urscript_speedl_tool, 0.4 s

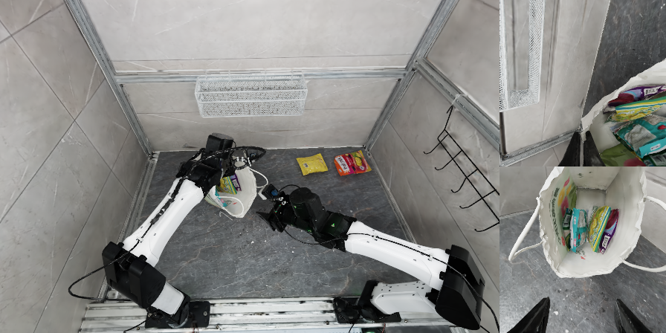R 45 664 381, -69 47 55, 57 -13 81, 62. L -88 579 531, 6 57 82, 23 79 -57, 3. Camera 903, -1 77 64, 100 1 0

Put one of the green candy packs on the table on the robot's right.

speedl(in_tool([0.004, -0.005, 0.029, 0.00, -0.01, 0.00]), a=5) # right
rq_move(84) # right
speedl(in_tool([0.000, 0.000, 0.000, 0.00, 0.00, 0.00]), a=5) # left
rq_move(255) # left
